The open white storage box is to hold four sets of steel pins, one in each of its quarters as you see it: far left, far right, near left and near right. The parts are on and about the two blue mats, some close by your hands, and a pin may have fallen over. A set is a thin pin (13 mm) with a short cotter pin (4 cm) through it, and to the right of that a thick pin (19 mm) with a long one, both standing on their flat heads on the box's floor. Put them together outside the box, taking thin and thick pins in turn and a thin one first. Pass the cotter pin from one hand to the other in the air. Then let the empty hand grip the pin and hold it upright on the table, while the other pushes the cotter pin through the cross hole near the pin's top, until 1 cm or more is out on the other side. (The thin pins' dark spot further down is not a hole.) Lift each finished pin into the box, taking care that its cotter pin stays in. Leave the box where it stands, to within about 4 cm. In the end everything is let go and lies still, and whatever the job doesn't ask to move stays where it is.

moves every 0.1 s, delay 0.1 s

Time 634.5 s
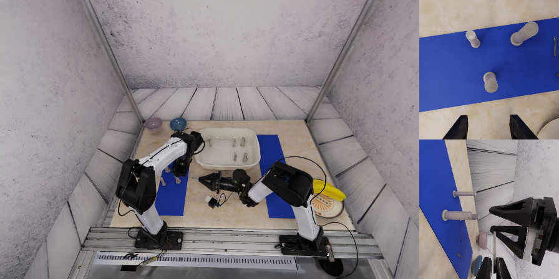C549 R484682349402503521498400502003 L458684361466594507517499599039

L483518504500499511500
L485515504500499509500
L486512503500499508500
L486511502500498508500
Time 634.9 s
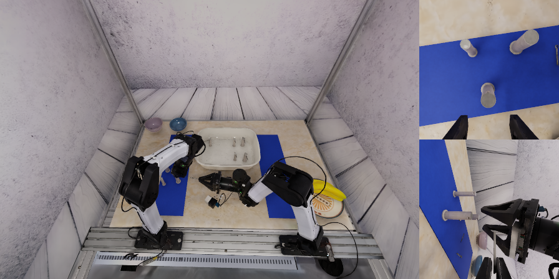C549 R484682349402503521498400502003 L456689363458590508518499598039

L486512501500498508500
L486512500500498508500
L487510499500498507500
L489507499500498505500
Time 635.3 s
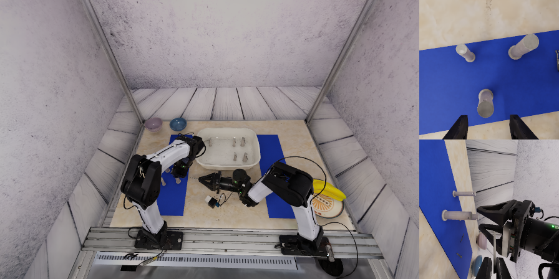C549 R484682349402502521498400502003 L454691364454589509518499598039

L490505499499498504500
L490505498499499504500
L491504497498499504500
L491504497498499504500
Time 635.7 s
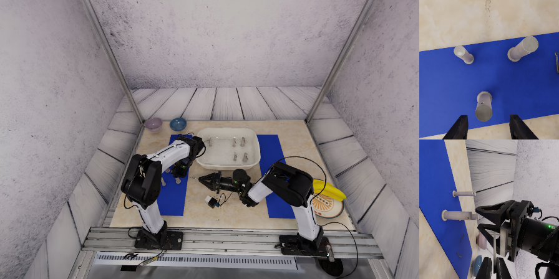C549 R484682349402502521498400501003 L454692365454588509517498599039

L492503497498499503500
L494502497499499503500
L497501498
hold
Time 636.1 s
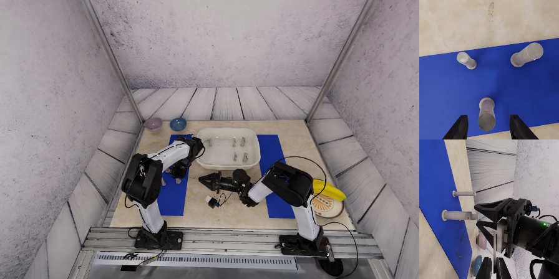C549 R484682349402502521498400501003 L451693364451587508516500599039

hold
hold
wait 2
L505505497499497500500
L508509496499494499500
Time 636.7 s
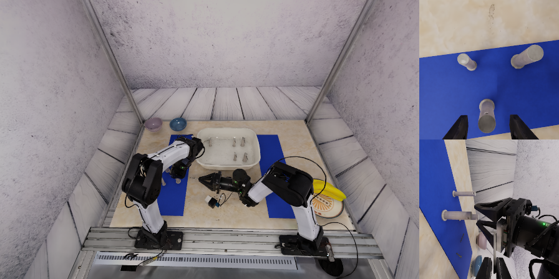C549 R484682349402502521498400501003 L451693364450586508515500599039

L508508496499494499500
L507508498500496499500
L506507499501498498500
L505509499
